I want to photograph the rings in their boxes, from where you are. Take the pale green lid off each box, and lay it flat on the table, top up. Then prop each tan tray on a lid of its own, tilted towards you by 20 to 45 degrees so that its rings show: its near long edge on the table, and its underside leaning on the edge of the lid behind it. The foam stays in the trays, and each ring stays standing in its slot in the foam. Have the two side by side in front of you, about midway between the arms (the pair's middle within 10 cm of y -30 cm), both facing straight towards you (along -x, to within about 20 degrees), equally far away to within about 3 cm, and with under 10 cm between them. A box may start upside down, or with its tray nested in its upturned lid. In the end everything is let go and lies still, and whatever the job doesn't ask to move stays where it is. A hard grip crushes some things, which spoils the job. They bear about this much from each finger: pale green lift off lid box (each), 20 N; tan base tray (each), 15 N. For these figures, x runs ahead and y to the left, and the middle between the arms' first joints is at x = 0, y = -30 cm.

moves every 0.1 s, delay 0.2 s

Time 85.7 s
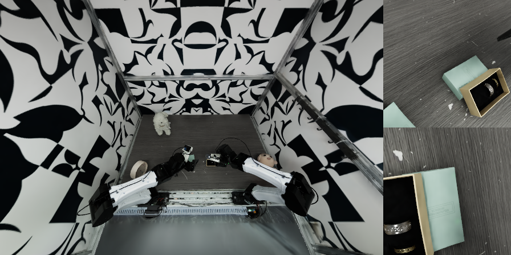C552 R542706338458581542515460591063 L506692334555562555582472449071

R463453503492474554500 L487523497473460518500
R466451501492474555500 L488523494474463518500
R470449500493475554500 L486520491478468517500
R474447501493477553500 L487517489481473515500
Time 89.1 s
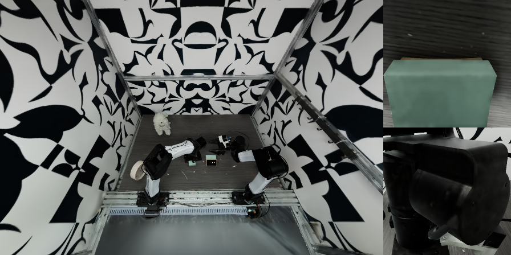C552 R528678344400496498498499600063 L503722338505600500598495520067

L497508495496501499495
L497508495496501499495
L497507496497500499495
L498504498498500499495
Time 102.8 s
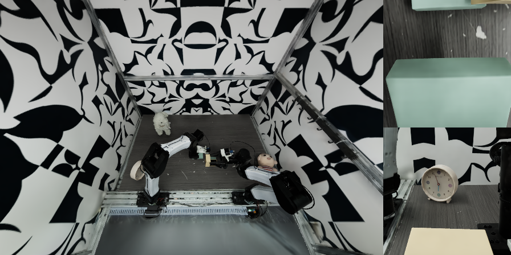C552 R527674319400496499499498600046 L510717348509600497499497400050

L490523498499496510500
L494519498499497506500
L496516497499497504500
L496513496498498503500
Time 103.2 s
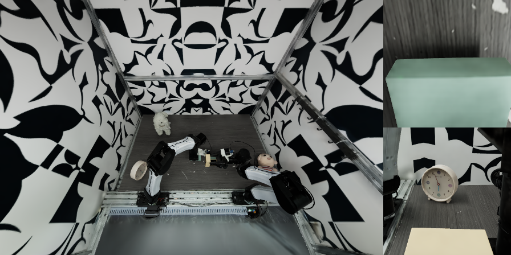C552 R527674319400496499499498600046 L506723348498600498501498400050

L496511495497498503500
L497509495497498503500
L497508495497498503500
L496508495497498503500
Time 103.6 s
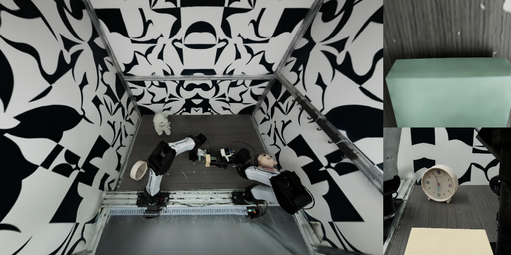C552 R527674319400496499499498600046 L506725348498600498501498400050

L496507495497498503500
L497506495497498503500
L497504495498499502500
L497502496
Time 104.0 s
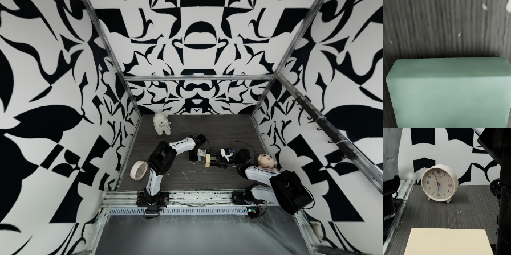C552 R527674319400496499499498600046 L506726348497600497502497400050

L497502496
L497502496498500502527
L498501497499500502527
L499501498499500501515
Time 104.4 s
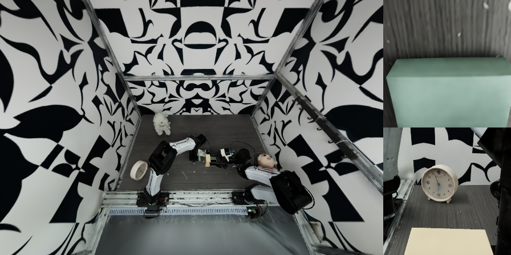C552 R527674319400496499499498600046 L506726348496600497503497400061

hold
L501498502
L501498502
L502489503
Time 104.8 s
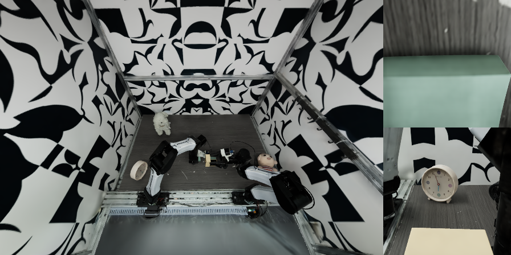C552 R527674319400496499499498600046 L505727347495600495503495400076

L502480504
L504466506
L507454508
L506456507502500495495
L503463503502500493495
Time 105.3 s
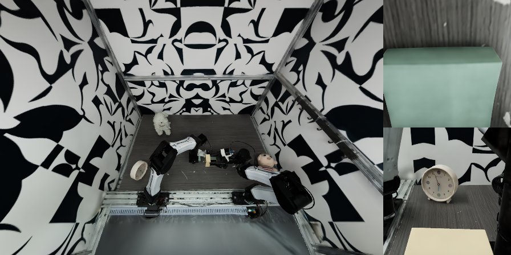C552 R527674319400496499499498600046 L506722347494600494503495400076

L500470500501500486500
L503471500501501478500
L505469503502501468500
L510466506503501459500
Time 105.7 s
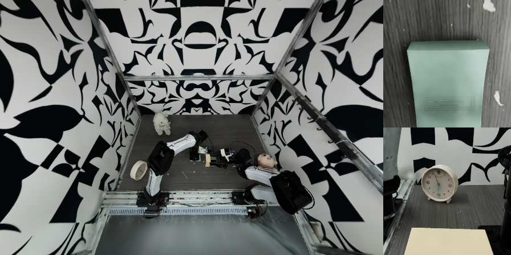C552 R527674319400496499499498600046 L506715347501600494504494400072

L516462508504502452500
L521458510506503447500
R499500513 L524455510507504444500
R499500526 L526452510509505443500
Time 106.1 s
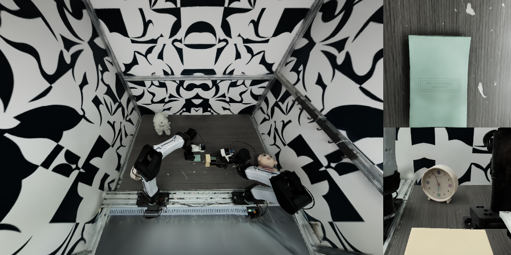C552 R527674319400496499499498600046 L505710346535593492506489401072

R497499548 L525448510510505442500
R496495564 L524444510511505441500
R497493560 L521440510511505442500
R498495549 L518437510512504443500
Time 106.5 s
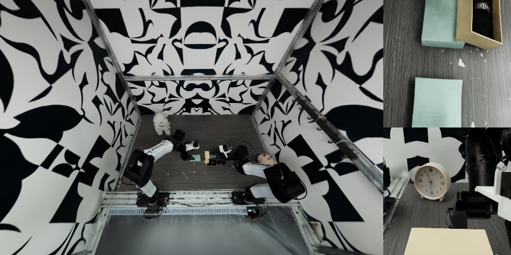C552 R526675332400497501501500600046 L509704346575566494504486401072

R500497525501497500500 L515436510513504449500
R500499511500497500500 L511438509514504454500
R501501502 L506448506513504462500
R501502502 L502456502511504468500
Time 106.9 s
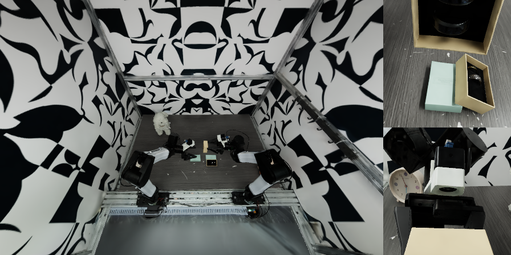C552 R525673344400496501501497600046 L514695348595531497501487401072

R501502503 L499460499511503475500
R501502504 L498462498512503481500
R500502504 L497466497513503487500
R500500503 L496471499513502492500
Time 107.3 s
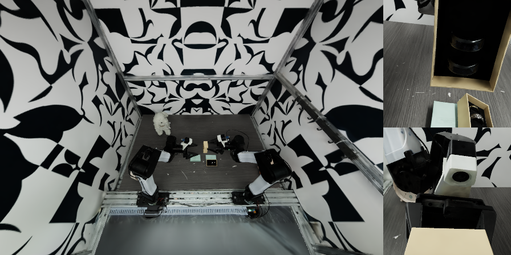C552 R525674343400496499499497600046 L516691349599511497498486401072

L496479500510501495500
L496484501509500496500
L496486501508500497500
L497488501508500497500
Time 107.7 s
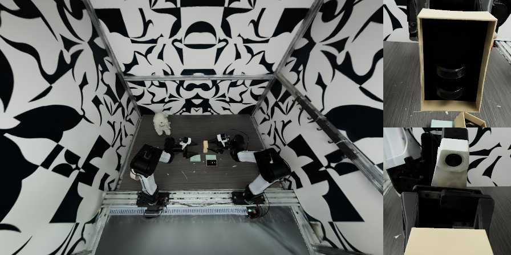C552 R525674344400496498499498600046 L516686349600506495496490401072

L498491500506500498500
L499493500504500498500
L500495500
L500497500
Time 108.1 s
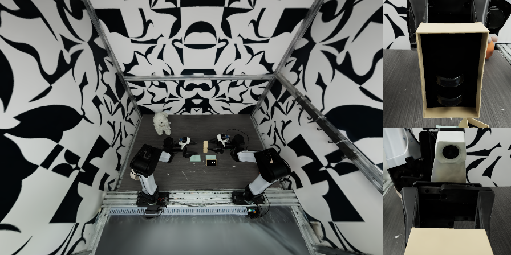C552 R525674344400496498499498600046 L515684349600504495496496400072

hold
hold
hold
L506500501
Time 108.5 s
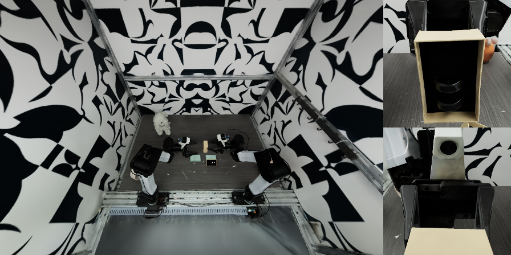C552 R525674344400496498499498600046 L515683349600504495496497400072

L511499501
L521499502
L530498503
L532499504
L528503506
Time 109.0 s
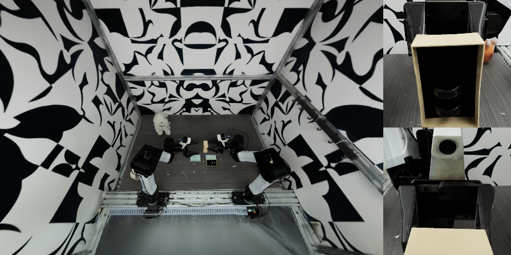C552 R525674344400496499499498600046 L519682348600503494494498400072

L521508507498497502500
L517511507498497502500
L514511505498498502500
L512511505498498502500
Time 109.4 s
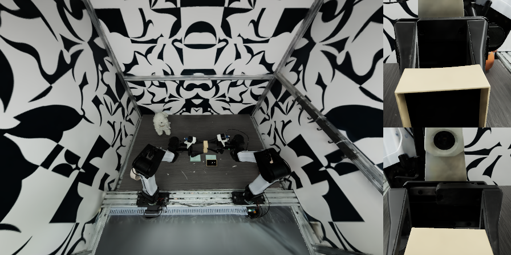C552 R525674344400496499499498600046 L526680348600502495495499400072

L509510504498499502495
L508509504498499502495
L507509504499499502495
L507508504499499502495
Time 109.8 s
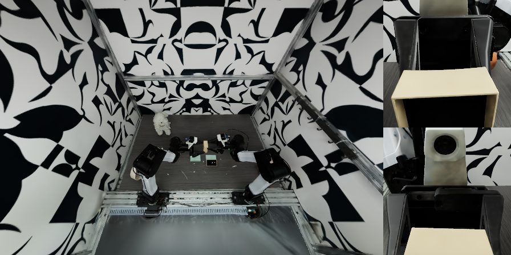C552 R525674344400496499499498600046 L527681349600503495496498400068

L506508503499500502495
L506508503499500501495
L505507502499500501495
L503506501499500501495
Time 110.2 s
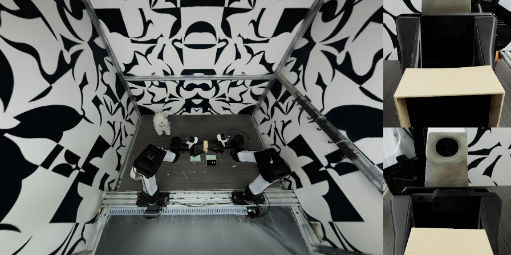C552 R525674344400496499499498600046 L528681349600503496496497400061

L501501501500500500495
L500499501501500500495
L500499500501500500495
L500500500500500500495
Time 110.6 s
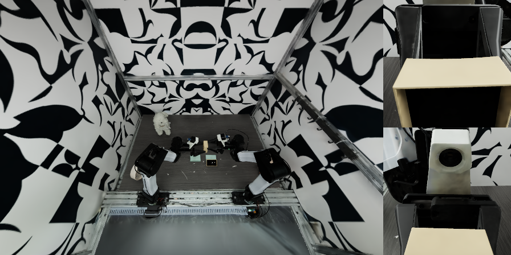C552 R525674344400496499499498600046 L528683349600504496496497400054

L500500500500500500495
L500500500500500500495
L500500500500500500495
L500500500500500500495
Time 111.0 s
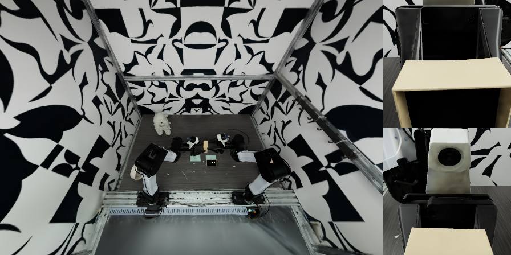C552 R525674344400496499499498600046 L529683349600504496496497400047

L499500500500500500495
L499500500500500500495
L500500500500500500495
L500500500500500500509
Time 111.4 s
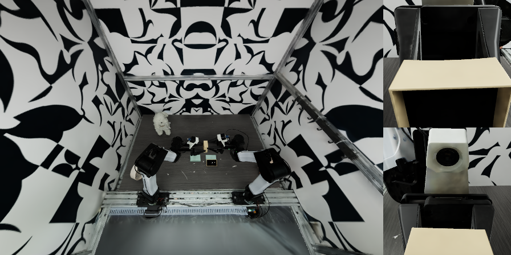C552 R525674344400496499499498600046 L529683349600504496496497400046

hold
hold
hold
R500500499500499500527
